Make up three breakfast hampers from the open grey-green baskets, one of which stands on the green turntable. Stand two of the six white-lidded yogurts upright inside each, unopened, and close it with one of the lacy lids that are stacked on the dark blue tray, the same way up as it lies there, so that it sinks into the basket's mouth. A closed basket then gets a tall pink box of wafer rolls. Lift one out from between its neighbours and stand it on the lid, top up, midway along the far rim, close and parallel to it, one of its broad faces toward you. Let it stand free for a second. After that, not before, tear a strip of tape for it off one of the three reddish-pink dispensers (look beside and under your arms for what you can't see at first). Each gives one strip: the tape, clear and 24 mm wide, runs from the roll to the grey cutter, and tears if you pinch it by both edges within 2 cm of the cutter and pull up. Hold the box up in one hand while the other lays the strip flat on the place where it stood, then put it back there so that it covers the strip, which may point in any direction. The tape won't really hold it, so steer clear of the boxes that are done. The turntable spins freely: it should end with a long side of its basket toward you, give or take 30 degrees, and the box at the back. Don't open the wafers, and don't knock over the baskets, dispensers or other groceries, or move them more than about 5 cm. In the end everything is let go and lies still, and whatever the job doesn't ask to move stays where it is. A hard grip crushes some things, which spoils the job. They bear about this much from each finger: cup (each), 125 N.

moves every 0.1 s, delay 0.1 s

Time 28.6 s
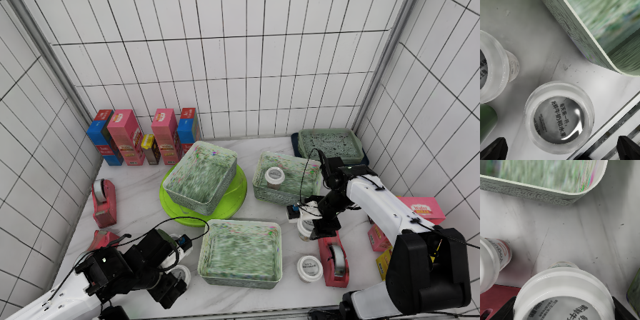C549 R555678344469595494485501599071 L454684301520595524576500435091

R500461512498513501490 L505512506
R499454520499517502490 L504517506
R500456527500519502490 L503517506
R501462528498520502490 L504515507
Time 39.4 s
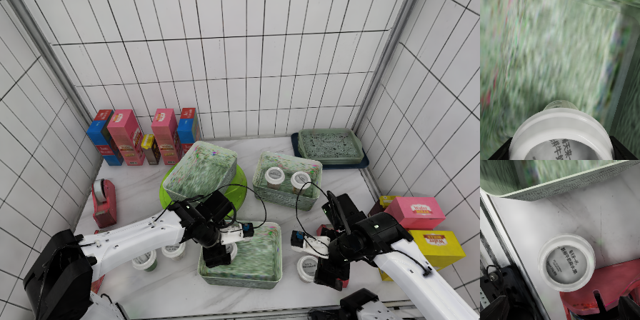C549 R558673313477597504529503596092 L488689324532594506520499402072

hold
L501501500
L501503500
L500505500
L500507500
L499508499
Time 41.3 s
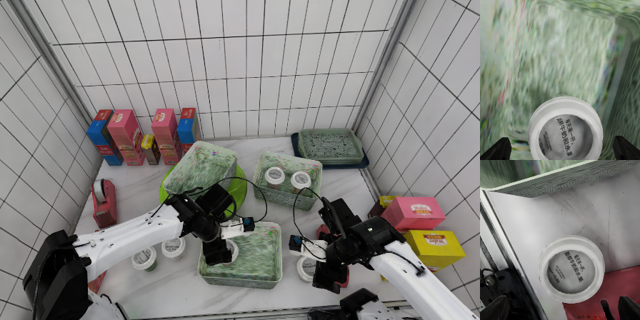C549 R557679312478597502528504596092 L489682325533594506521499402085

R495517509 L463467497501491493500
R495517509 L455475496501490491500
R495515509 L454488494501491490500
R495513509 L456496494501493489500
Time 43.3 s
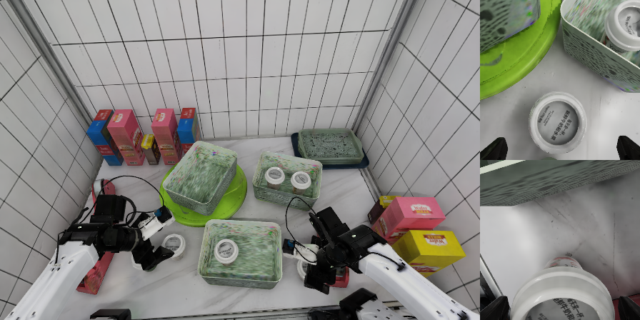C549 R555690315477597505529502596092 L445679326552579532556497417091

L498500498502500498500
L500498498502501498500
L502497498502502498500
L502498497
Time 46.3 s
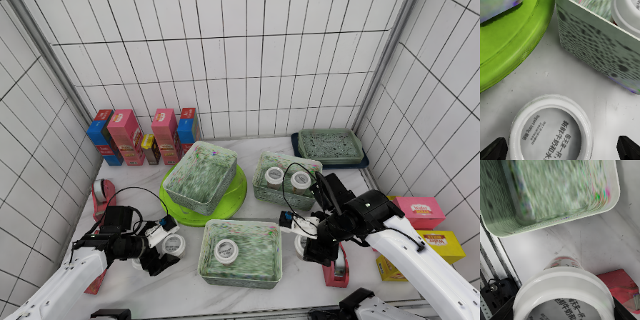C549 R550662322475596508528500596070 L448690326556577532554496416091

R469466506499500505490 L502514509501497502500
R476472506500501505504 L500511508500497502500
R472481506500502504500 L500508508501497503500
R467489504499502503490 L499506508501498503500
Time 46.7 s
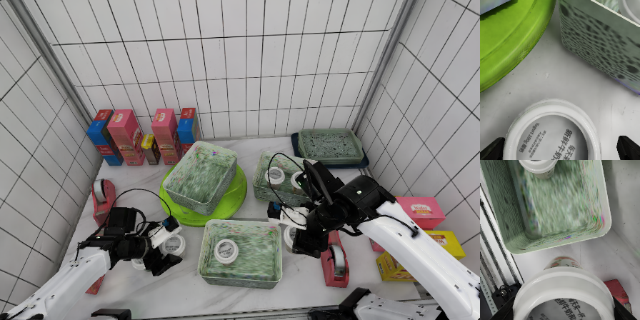C549 R541654323472596507526501596070 L449693327556576533555496416091

R457490506500502503490 L500507506501498502500
R467490509501503503504 L499507506500498502500
R468497513502505502500 L498506504500498502500
R467504513502506500490 L498504505500498502500
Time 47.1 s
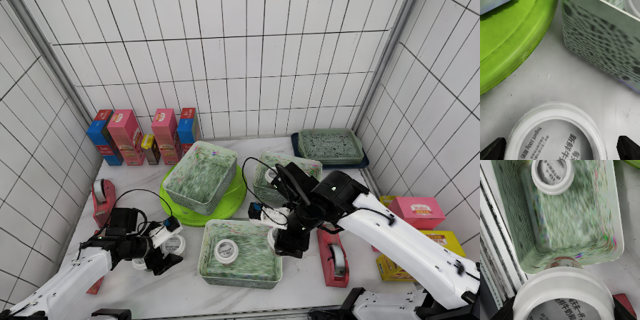C549 R531654323473596502525505597070 L449694328556576533555497416091

R460511512502505499490 L498503504500498502500
R467521511502505499504 L499503504499498502500
R477527512503506500500 L499504503499498502500
R487530511503506500490 L499503503
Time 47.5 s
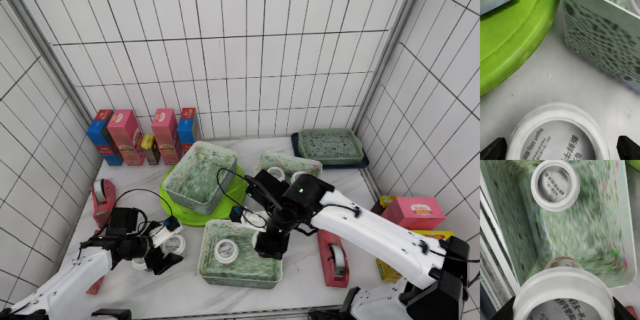C549 R521661323478598501527505596070 L449694328555576533555497416091

R492536508503504500490 L499501503
R492536508503502502504 L499500502
R492532508503502503500
R491518509504501504490
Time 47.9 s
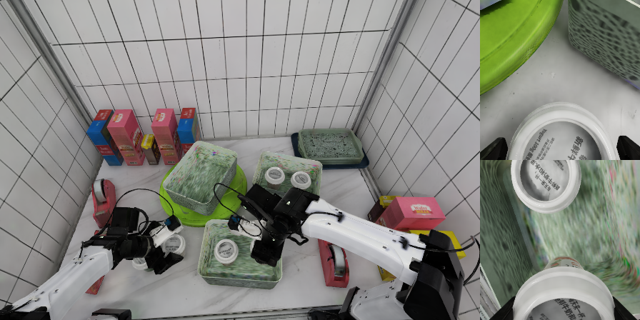C549 R521673323482598501530504595070 L449695329554577534556497417091

R490513509504501504490
R492512508504501504504
R494514506503501503500
R495514505502500502490
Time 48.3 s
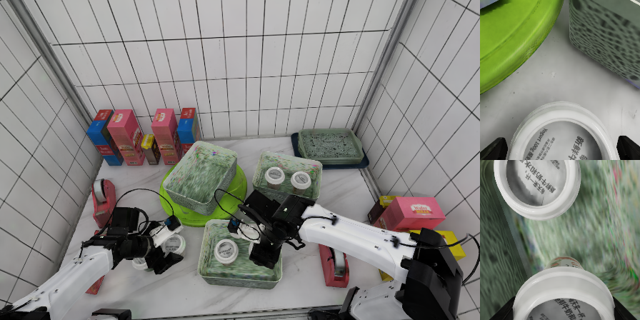C549 R520679324480598503531503595070 L449695329553577534556497417091

R494510505
R495509505502500502504
R496509505
R496509504502500502490
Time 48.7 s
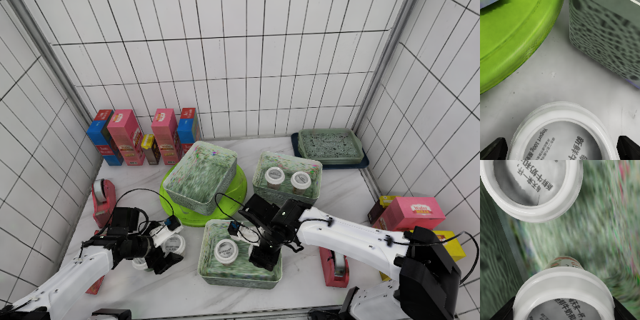C549 R520683324480598503531503595070 L449695329553577534556497417091

R496509504
R496506504502500502504
R496503504
R496501504501500501490
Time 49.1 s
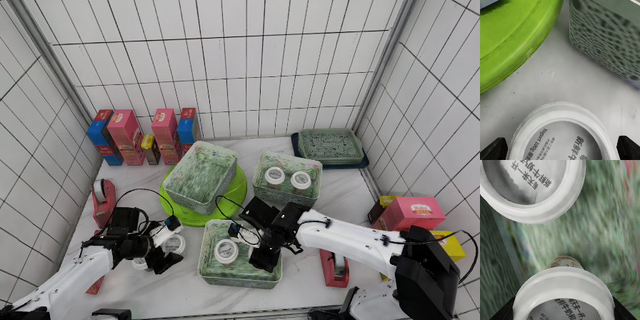C549 R519685324479598503531503595070 L449695329553577534556497417091

R497500503
R498500503501500501504
R498499503
R498498503501500501490
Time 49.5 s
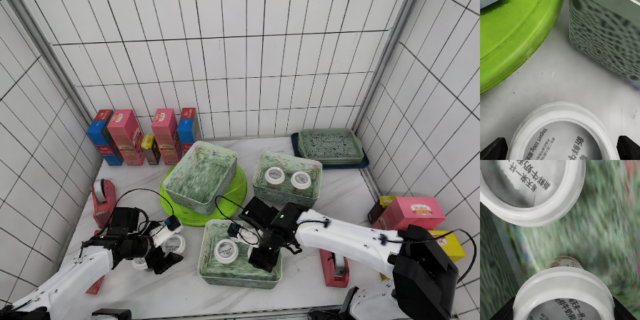C549 R519686325479598504531503595070 L449695329553577534556497417091

R499499501
R500499501500500500504
hold
R500499501500500500490
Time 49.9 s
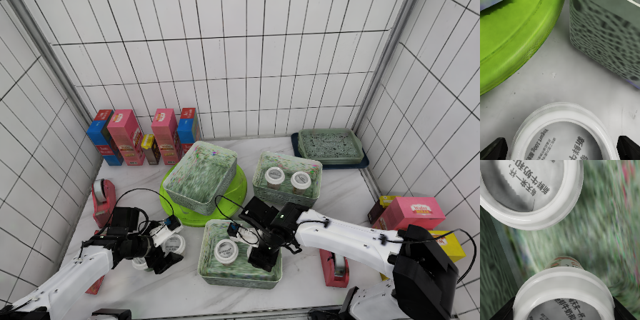C549 R519686325479598504531503595070 L449695329553577534556497417091

R500501501
R500503501500500500504
R500505500
R500507500500500500490
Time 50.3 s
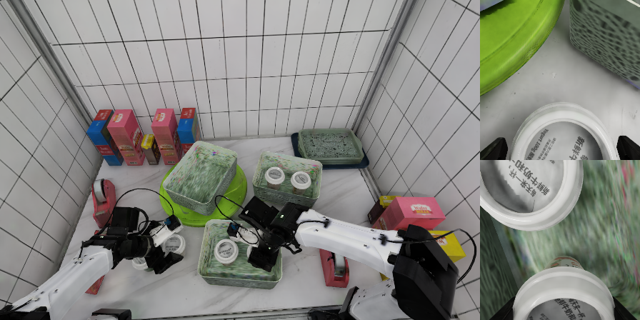C549 R518686325478598504531503595070 L449694329553577534556497417091

R501508500
R502508499500500499504
R502506499500500499517 L500500500500500500471
R502505499500500499516 L500500500500500500471
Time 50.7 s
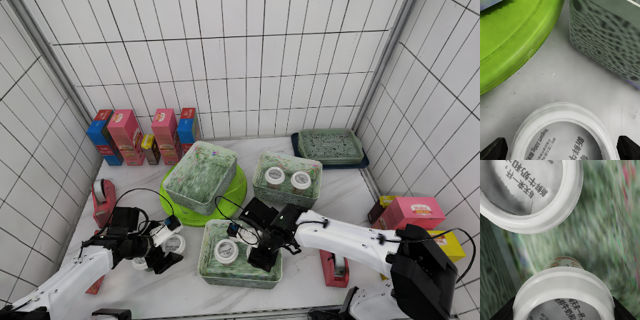C549 R518687325478597505531502595073 L449695329553577534556497417085

R501504499499500500511 L500500500500500500485
R502504498 L500500500500500500493
R503505498 L500500500500500500493
R503505497 L500500500500500500493
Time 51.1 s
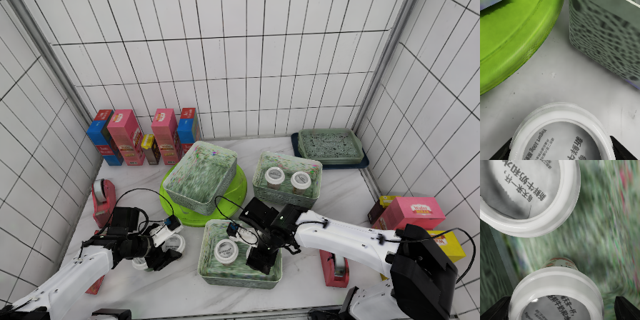C549 R518687326477597506531502595086 L449695329553577534556497417070

R503491497 L500487500
R502476497 L500474500
R506457507500503501500 L501453504501498500490
R509441517501505503500 L502438507502496500490
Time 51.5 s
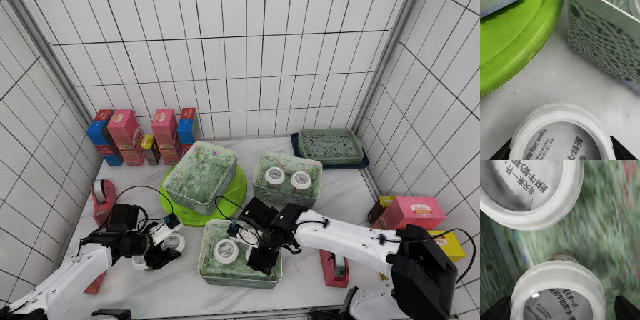C549 R518685325479598504531502595086 L449691329553578533556496417070

R517449526502508505500 L503440507501494500490
R524463529502510505500 L502450504498492500490
R526477528501510505500 L500461501495491501490
R517485517500505504500 L498477498495493501490
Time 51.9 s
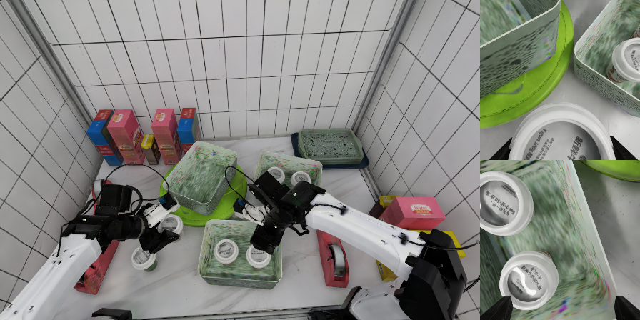C549 R523672335475596511541501591086 L451671333553576538559500419070

R512483521502505506500 L498475503497492501490
R512482527503506507500 L500473506497492501490
R516481536505509508500 L502464512498491501490
R511483529505507507500 L501471511500492501490
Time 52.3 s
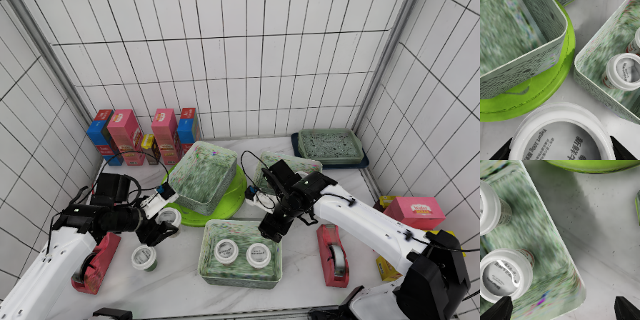C549 R529670342473595514550502587086 L451661334551577539563498422070

R509487529505506507500 L501474513499492501490
R509488533505507507500 L502476516498491501490
R513486542506509508500 L505469523499491501490
R509486535506507506500 L503476519501492500490
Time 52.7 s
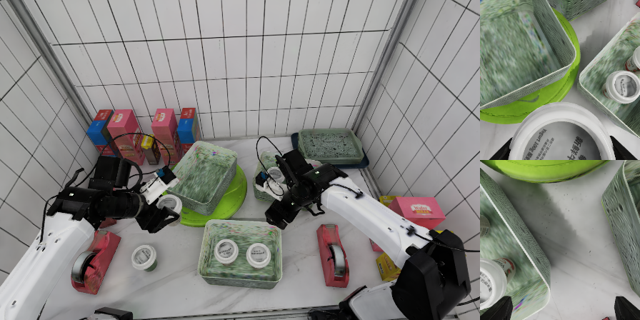C549 R535668351470594519559502581086 L453652339548578541567498426070

R508486534506506506494 L505480521500492500490
R509486536506507506494 L507483525499492501490
R513486543507509507500 L511478534500492501490
R510487535506508506500 L507483527502493501490
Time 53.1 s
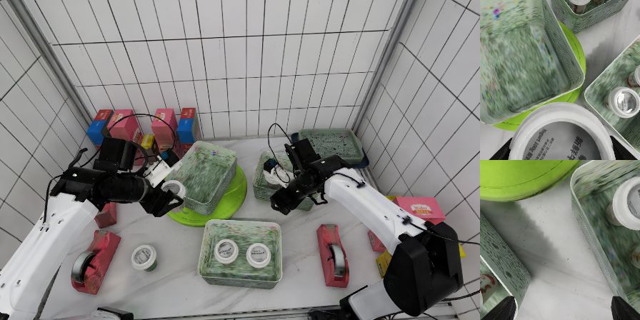C549 R539667361469592525566502575081 L456645346546578542570497429070

R509487535507508506500 L507487528502493500490
R509486538507509506500 L509490530501493500490
R513486546507511506500 L514488541502493500490
R511487538506509505500 L510492532502493500490
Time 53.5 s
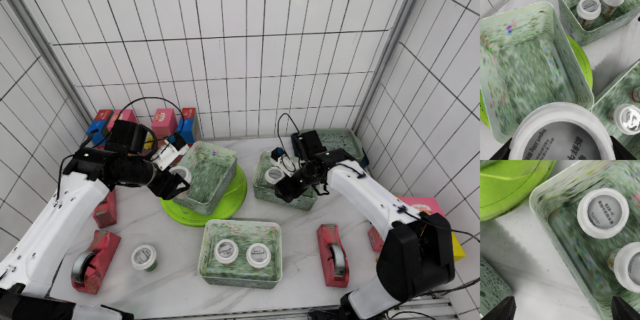C549 R544667370469590531573501568081 L460641355544579543573497432070

R511488537506510505493 L509496531502493501490
R511488538506510505493 L509496534503492500490
R516487547507513505500 L514495543504491500490
R513489538506510504500 L510498535504493500490
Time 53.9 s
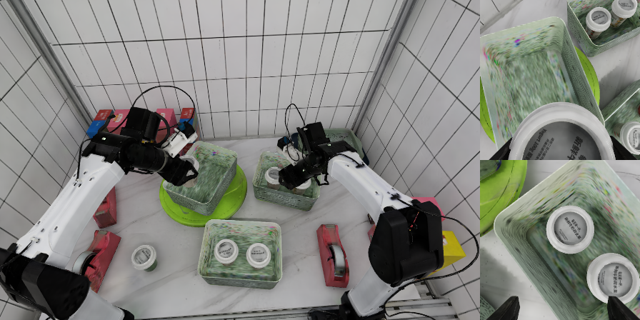C549 R547666379470588536578501562074 L464641363542579544575496434070

R513491537506511504500 L510501535504492500490
R515491539507512503500 L510502537505492500490
R519491548508514503500 L514502545505491499490
R517492539507511502500 L510501537505492499490
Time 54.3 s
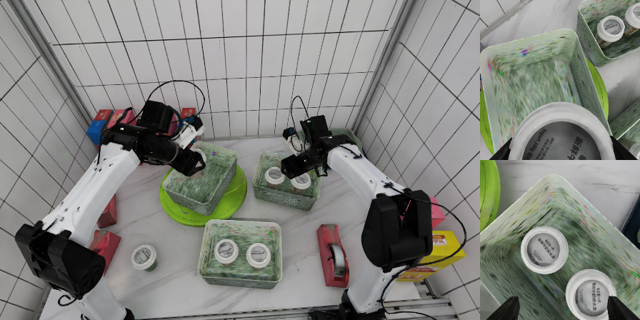C549 R551666390472586542585502553074 L468644373539580545579496439070

R518494539506512502493 L509505535505492499490
R518494540506512502493 L509506535505492500490
R521495548507514502500 L512507541506491499490
R518496537506512501500 L510504534507493499490
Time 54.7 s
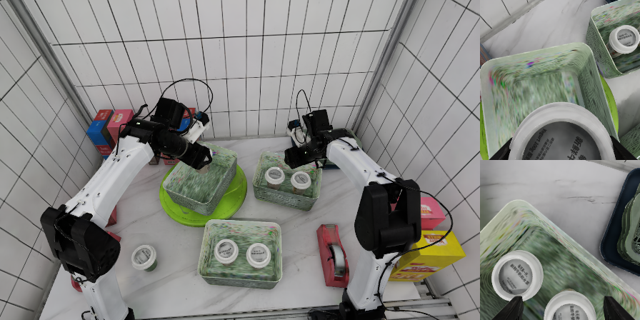C549 R555668401475585547590502544068 L472648382536581546582496443070

R519498536506512501493 L507511529506493499490
R520499539506513501493 L505513527506494499490
R523499548507514501500 L507519529506494499490
R520499537506512501500 L505519524504495500490
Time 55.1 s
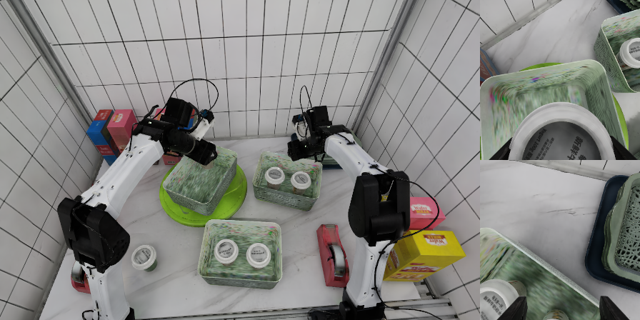C549 R559670410479583551594502535061 L474652389535580550584497446070

R521502535506512500500 L503526518503495500490
R521502536506512500500 L501527513503496500490
R522502544507513500500 L500528511504496500490
R520502536506511500500 L500517511506497499490
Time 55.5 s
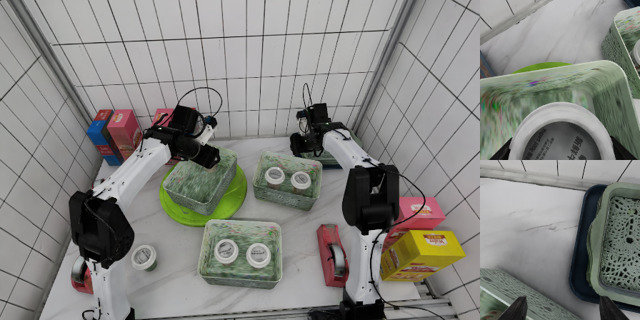C549 R563674420485582555597501525061 L475662391533581548585496448070

R519503529505511500493 L500510512507497499490
R517501525504510500493 L500505512508497498490
R515498526505509500500 L500504511508497499490
R515499523504508500500 L499503510507497499490
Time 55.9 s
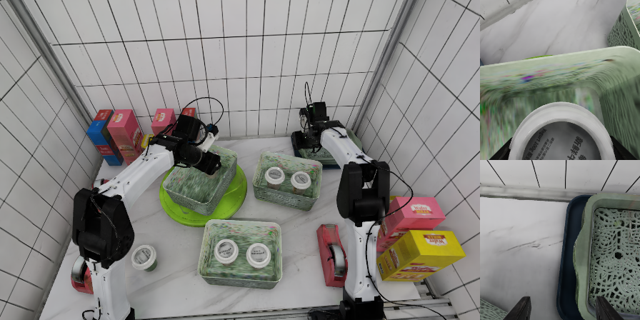C549 R567677428489581558598501517055 L475670392532582548585496448070

R514502518503507500500 L499499509507497499490
R513501515503507500500 L499496510507498499490
R512501513502506500500 L499497508506498499490
R511500513502506500500 L499498508506498499490
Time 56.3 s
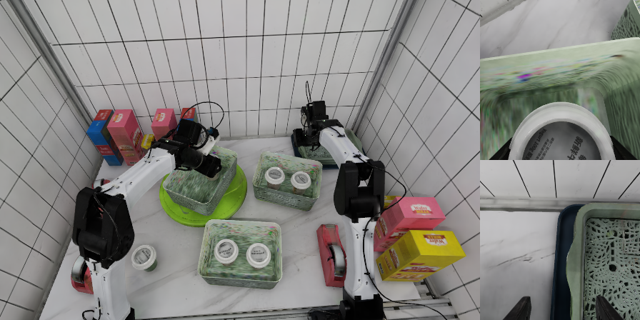C549 R568679432492580559599501513055 L476673392532581549586497448070

R512499514502505500500 L498500507505498499490
R512501512502505500500 L498500506505498499490
R511501508501505500500 L498497507505498499490
R510501505501504500500 L498495507505498499490
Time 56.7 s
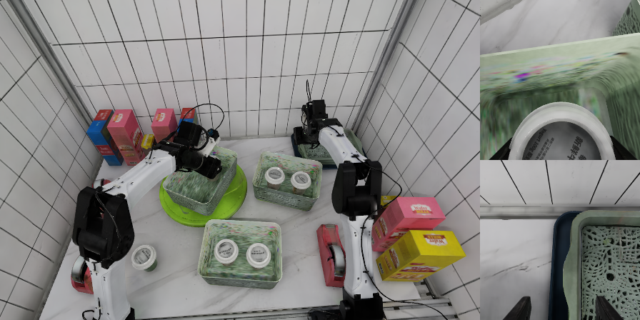C549 R569679435493579561599501511055 L476674392533581549586497448070

R508498505501504500500 L498494507505498499490
R507497505502503500500 L498494506505498499490
R507497505502503500500 L499494506505498499490
R507498505502503500500 L498493505504498500490
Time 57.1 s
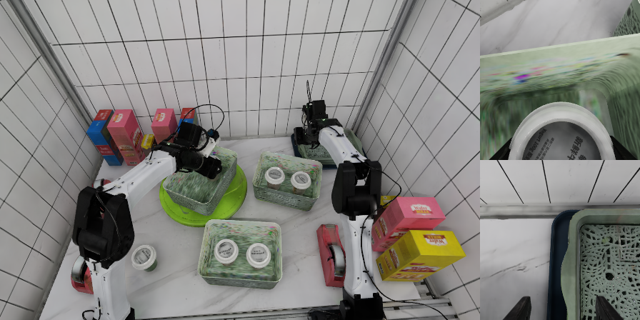C549 R570680435493579560600501510055 L476675393533580550586497448070

R507498505502503500500 L498493504503498500490
R505498504 L498493502503498500490
R502498504 L499493501
R500497503 L499494500
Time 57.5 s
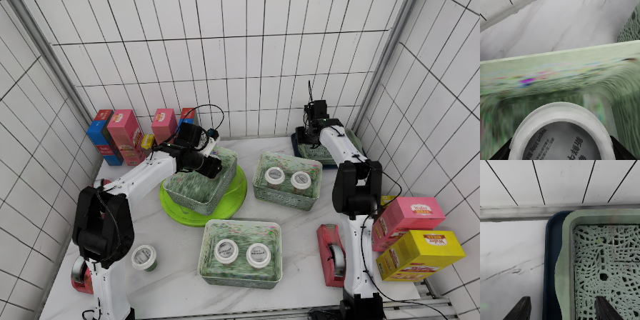C549 R572680435495579561600501507055 L475675394532579552586499450070

R499497502 L500493500
L500495500
L500497500
hold
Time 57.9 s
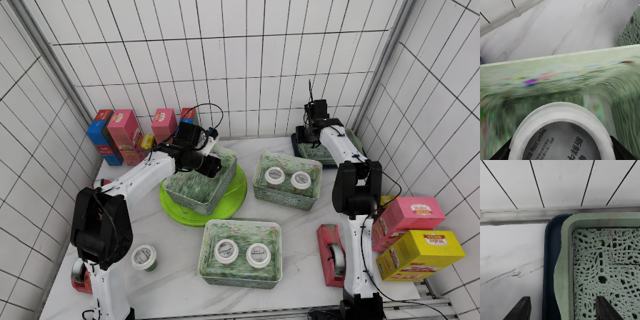C549 R572679436495578562600501507055 L475673394532578554587499450070

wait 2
L500503500
L500504500
L500507500
L500509500
L500509500
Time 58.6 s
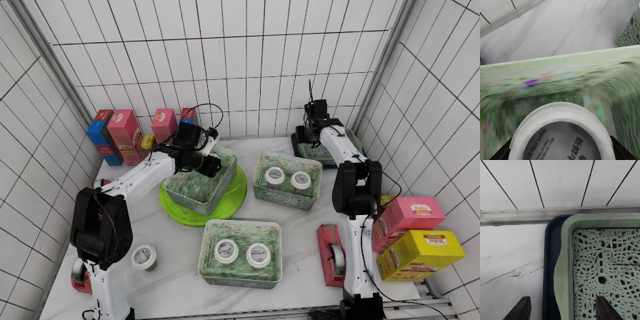C549 R572679436495578562600501507055 L475674394532578554587499450070

L500507500
L501505500500501500517
L500505500499500500517
L500504500499500500512
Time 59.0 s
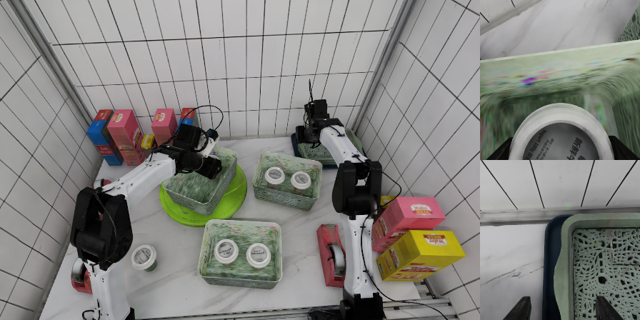C549 R572679436495578562600501507055 L475675394532578554587499450080

L500505498
L499506498
L499506498
R500505504 L499492498
R501508508 L500478498
